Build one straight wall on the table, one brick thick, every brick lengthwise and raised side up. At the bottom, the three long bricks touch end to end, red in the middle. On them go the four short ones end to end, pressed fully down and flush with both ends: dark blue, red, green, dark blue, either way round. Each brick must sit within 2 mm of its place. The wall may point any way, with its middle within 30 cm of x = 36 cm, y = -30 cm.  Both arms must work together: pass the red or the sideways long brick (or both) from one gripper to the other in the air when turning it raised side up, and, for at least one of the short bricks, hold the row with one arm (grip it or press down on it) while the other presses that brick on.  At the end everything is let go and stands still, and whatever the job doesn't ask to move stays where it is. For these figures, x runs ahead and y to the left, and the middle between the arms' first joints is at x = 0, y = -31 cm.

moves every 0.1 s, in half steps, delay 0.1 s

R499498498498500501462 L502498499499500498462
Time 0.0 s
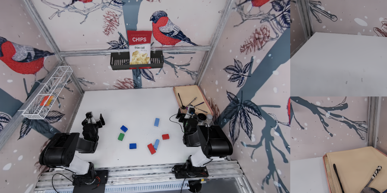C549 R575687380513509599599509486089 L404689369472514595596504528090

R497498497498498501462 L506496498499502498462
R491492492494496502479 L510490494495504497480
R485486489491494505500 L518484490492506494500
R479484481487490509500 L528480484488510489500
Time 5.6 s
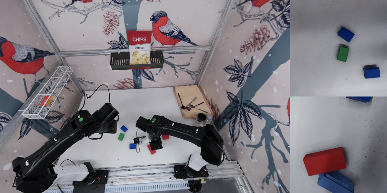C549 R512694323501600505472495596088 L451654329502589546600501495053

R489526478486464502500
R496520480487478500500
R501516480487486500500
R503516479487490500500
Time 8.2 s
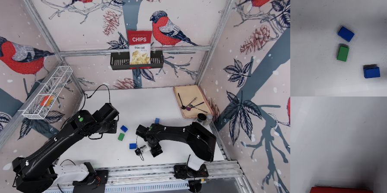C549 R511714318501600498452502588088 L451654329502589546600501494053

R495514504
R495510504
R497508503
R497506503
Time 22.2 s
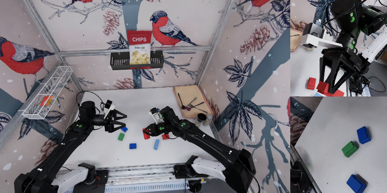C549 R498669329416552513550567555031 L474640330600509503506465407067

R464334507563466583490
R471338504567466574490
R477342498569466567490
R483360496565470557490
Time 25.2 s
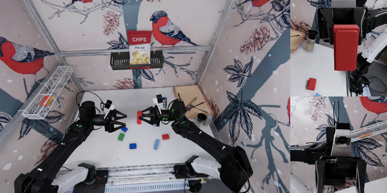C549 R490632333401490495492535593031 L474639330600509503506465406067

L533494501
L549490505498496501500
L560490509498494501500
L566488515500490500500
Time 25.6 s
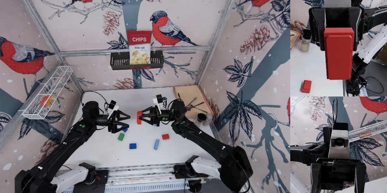C549 R490632333401490495492536593031 L480639328600509500503464407067

L558494518502488499500
L550496521502488499500
L531496521502488499500
L520494520503488497500
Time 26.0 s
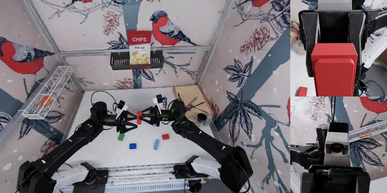C549 R490632333401490495492536593031 L490639328599510500504463407067

L509492516503490497500
L503492513503492497500
L501496510
L499496508
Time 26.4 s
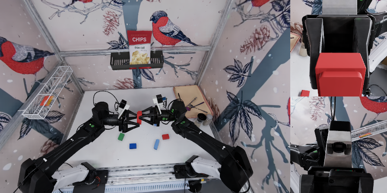C549 R490632333401490495492536593031 L491639329599510503506464407067

L500498506
L500498506
L500498506
hold
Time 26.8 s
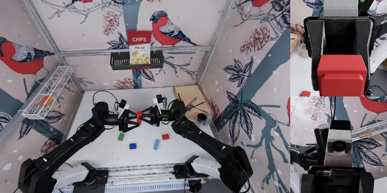C549 R490632333401490495492536593031 L491639330599509504507464407067

hold
hold
hold
hold
L500502500500502500460
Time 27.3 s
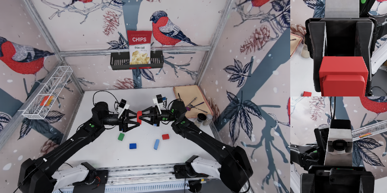C549 R490632333401490495492536593031 L491638330599509504507464407067

L500502500500502500460
L500502500500500500471
L499500498500500500490
L499500498500500500491
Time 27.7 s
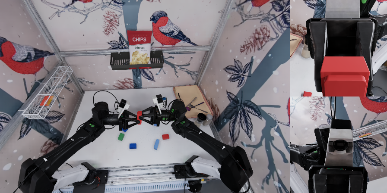C549 R490632333401490495492536593031 L492638330599509504507464407031

L499500498500500500491
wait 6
R498500501500500500529
R500500500500500500529
R500500500500500500520
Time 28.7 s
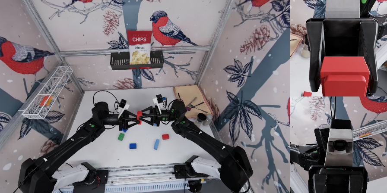C549 R490632333401490495492536593048 L492638330599509504507464407031

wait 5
R506500500
R513502502
R531502502
R548504501500498503500
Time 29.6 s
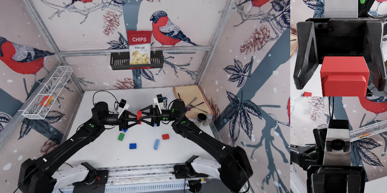C549 R491632334401490496493536593059 L491638330599509505507465407031

R562514492490500501500 L501512504498498504490
R568528484477498498500 L502520506497496508490
R558542479458502494500 L503544516491488521490
R547552478442504491500 L507566523489482533490
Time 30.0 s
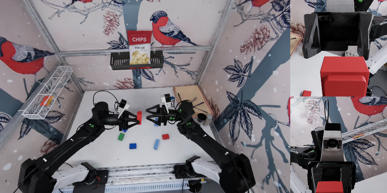C549 R501633335401489501496539592059 L491640330599511505509463407031

R529570478423510487500 L507598533489478554490
R518586482408514482500 L508622540488478571490
R511598488401522477500 L502650546490482593490
R509604495399526471500 L494672542491488608490
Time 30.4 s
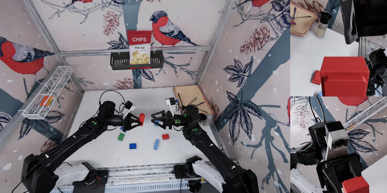C549 R507639331400495508503564577059 L494651334593534512526461411031

R506614495399530463500 L483680536494502621490
R509620495400534454500 L471680528496514630490
R512620490405540442500 L462668520498528629490
R518618484411544434500 L454658514498538626490
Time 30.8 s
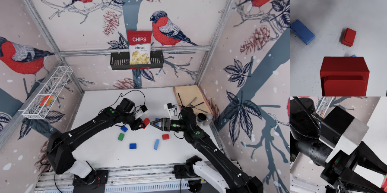C549 R507652330403518519524589539059 L497675341562578509542477412031

R526630478418548420500 L447630506496542612490
R536644477420552408500 L446606502496542599490
R544652475435556395500 L448570495495534573490
R556650476450558384500 L455544491495526555490
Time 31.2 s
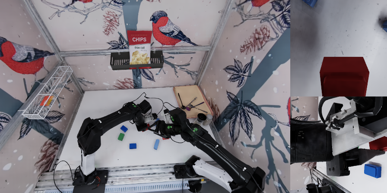C549 R507667326421558521559581498059 L496695345518598502532496405031

R565642478478554379500 L461524489494518536490
R575626486499550377500 L471512491495512525490
R573602495519542391500 L480512489494508518490
R569578504531534404500 L485512489493506514490
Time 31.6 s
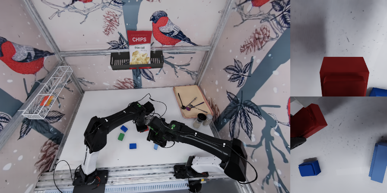C549 R510689320470594518591533475059 L492698345505600501526500403031

R562546510534524429500 L488512489494506511490
R550522515531518450500 L489514491494504511490
R541504514522512468500 L492512491495504510490
R535496512514508480500 L493508492495502507490
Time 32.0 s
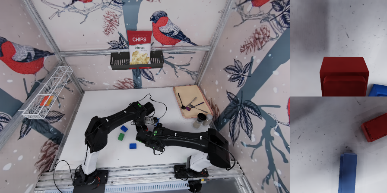C549 R514699319504595531595506469059 L491698344501600500524499403031

R528494508510506484500 L496502495
R525496505507504486500
R524498503504502486500
R524500500502500487500
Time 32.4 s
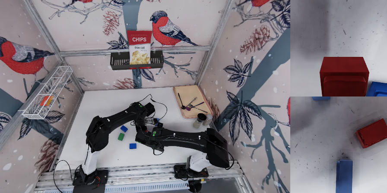C549 R515698321507594534594505467059 L491699343499600498523498403031

R520500499501500489500
R514500498501500492500
R509500498
hold
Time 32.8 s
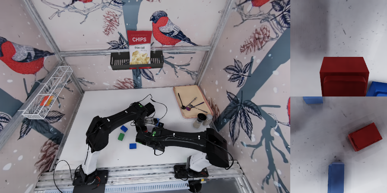C549 R518698321512593535594501466059 L491699343499600498523498403031

hold
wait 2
R496510498 L500506503
R495518497 L500512503
R492538494500498503500 L501524502
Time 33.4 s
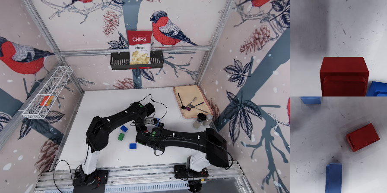C549 R518698320513593535594500466059 L491699343499600498523498403031

R489554491 L501536502501502502490
R495568491 L499552498
R492570494 L496560498
R493564498 L497560500
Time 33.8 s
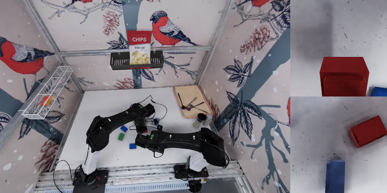C549 R518705319513593535595499468059 L491703344499600498523499403031

R492558499501500507500 L500556503
R494546500501500507500 L501552504
R497538500 L501548504
R497528500 L500544503
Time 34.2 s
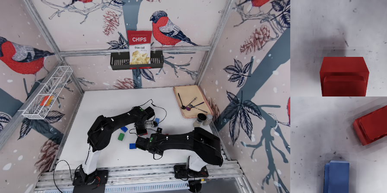C549 R517712319512593535595500467059 L490710343498600498523498403031

R499522498 L498538501
R502516499 L499532498
R506514498 L497526500
R507514496 L497520500
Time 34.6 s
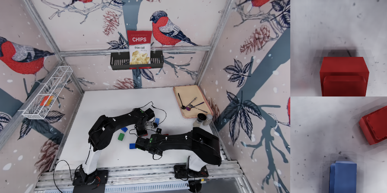C549 R516713319510593536594502467059 L491714344499600499523499403031

R509514495 L496518498
R507510496 L493516495
R503506497 L493516495
L492516494
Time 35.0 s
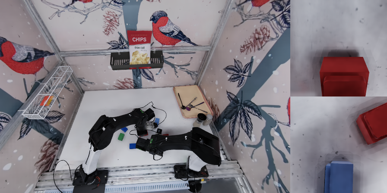C549 R517715319511593536595502467059 L491715344500600499523499403031

L492514494
L493512495
L497506500
L497506500
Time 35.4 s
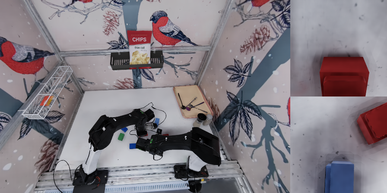C549 R517715319510593536595502467059 L491716344499600499523499403031

L497506497
L497506497
R502500499499500498460 L497506497500500500540
R502500499499500498460 L496506498500500500540
R502500499499500498471 L499502498500500500529
R502500499500500500489 L504494505502500499505
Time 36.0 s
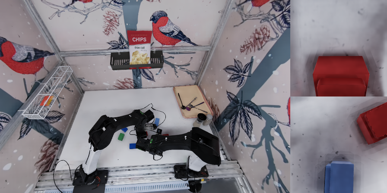C549 R517715319511593536595502467023 L490717343498600498522499403070

R502500499500500500489 L505492503
R502500499500500500490 L504492505
L504492505
L504492505
L505494503
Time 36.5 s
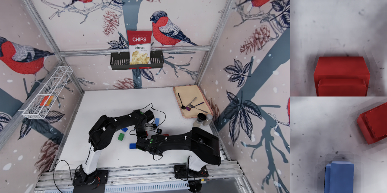C549 R517715319511593536595502467022 L490717343498600499522499403073

L503496500
L499492498
L497486497
L499468498
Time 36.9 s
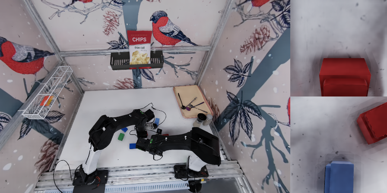C549 R517715319511593536595502467022 L491716344499600499522499403073

L500450500
L495424497500506494500
L489406491501512489500
L482386482508528475500
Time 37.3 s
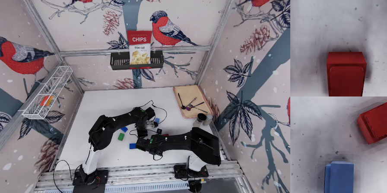C549 R517715319511593536595502467022 L491711344499600499521499402073

L480364480514542459500
L473362475525562444500
L472370471536578435500
L480382470552592432500
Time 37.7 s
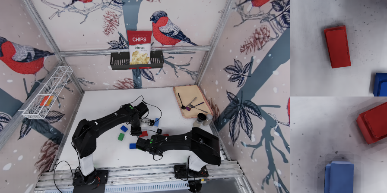C549 R517715319511593536595502467022 L486693341516599505502505400073

L489382472565598431500
R500494500 L499382477580600436500
R500488500 L501382480589598441500
R498470501 L504394480589586453500
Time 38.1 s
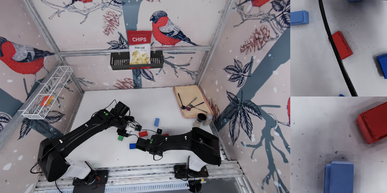C549 R517715319511593536595502467022 L478677336549586518468536413073

R496452501 L507408481584574462500
R484424506494498505490 L513430484566558472500
R472402511491494511490 L511448488550542478500
R463392516477482520490 L513466494532528483500
